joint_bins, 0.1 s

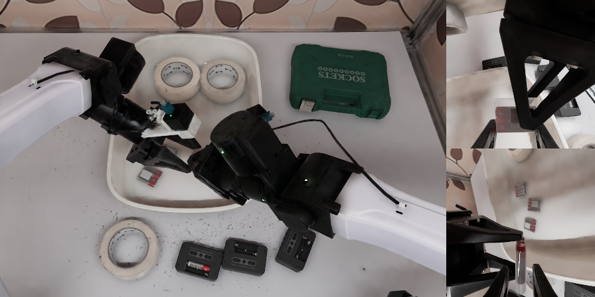R joints 52 83 59 -20 3 77, 263 10 177, 49 54 -69, -26 -67 -70, 24. L joints -23 110 85 -62 57 86, 284 31 165, -29 -78 -55, -94 35 0, 41. Camera 0 2 729, 47 -5 -88, -4 -100 4

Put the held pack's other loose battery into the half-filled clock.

128 128 127 129 128 128 0 128 128 128 128 128 128 69
